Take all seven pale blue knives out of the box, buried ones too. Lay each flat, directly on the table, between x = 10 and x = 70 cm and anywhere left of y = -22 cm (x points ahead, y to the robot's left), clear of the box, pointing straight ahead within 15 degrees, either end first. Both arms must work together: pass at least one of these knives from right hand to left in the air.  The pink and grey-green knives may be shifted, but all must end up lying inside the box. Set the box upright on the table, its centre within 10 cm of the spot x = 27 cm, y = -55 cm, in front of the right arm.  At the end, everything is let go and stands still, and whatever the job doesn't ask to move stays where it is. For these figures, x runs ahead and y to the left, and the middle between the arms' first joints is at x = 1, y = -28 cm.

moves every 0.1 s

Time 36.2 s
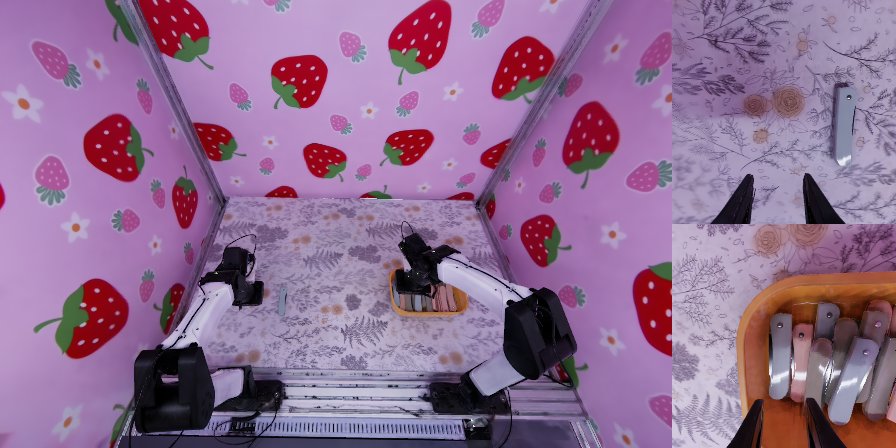C551 R556704352490597521599510500029 L435705344501594533600498500034

R499499501 L478476506506504500500
L482479505505504500500
L485480506505503500500
L487482506505502500500
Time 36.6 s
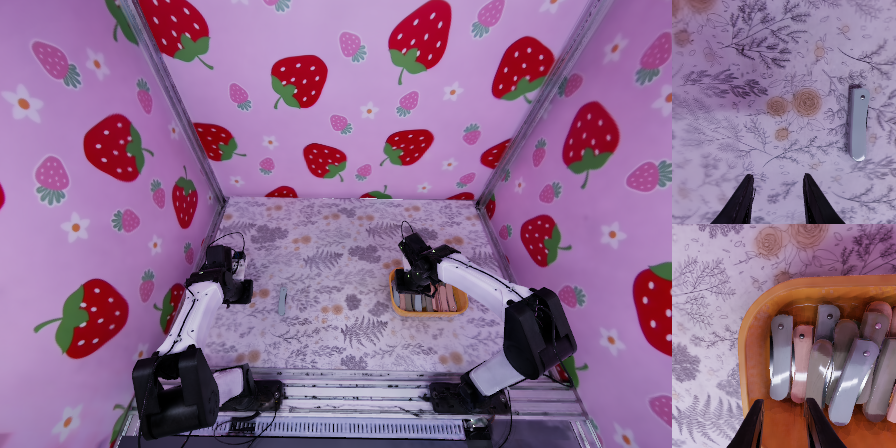C551 R556704352490597521599511500029 L429702344502594535600498498034

L489483506505502500500
L490484506506501500500
L489484506506501500500
L489483506506500500500
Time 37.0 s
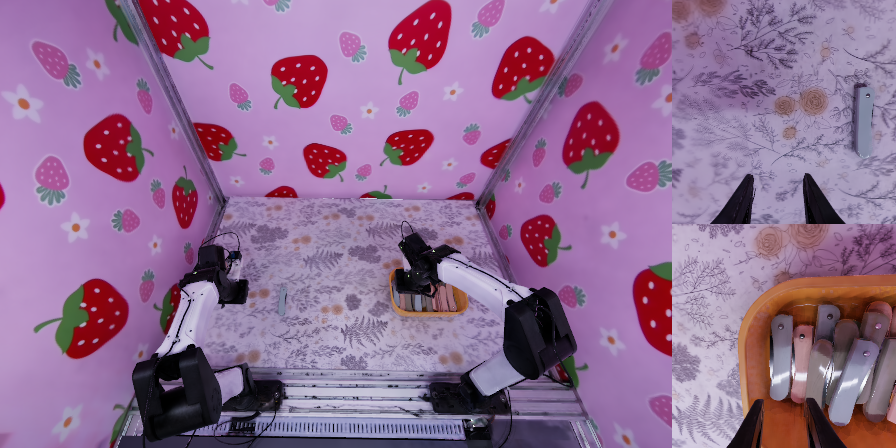C551 R556704352490597521599511500029 L426701343503593535600498497034

L489482507506500500500
L492483508506500500500
L495485507505500500500
L497487507505500500500
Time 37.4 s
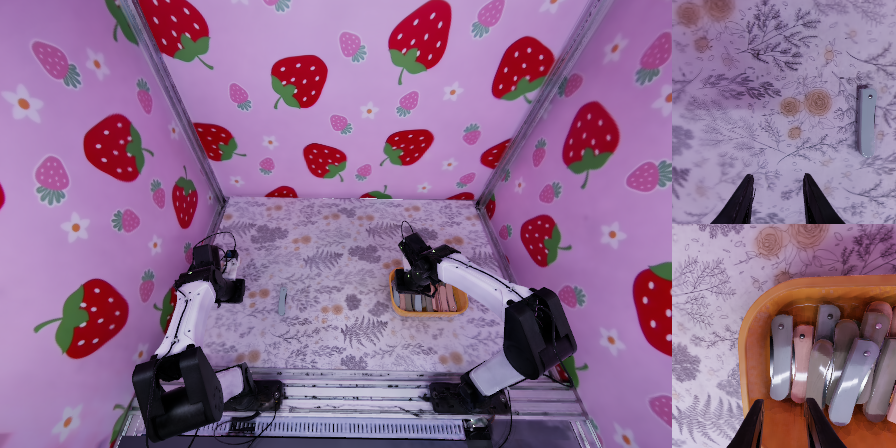C551 R556704352490597521599511500029 L425700344503593536600498497034

L497488506505500500500
L497487507505500500500
L496487507505499500500
L497489506504499500500
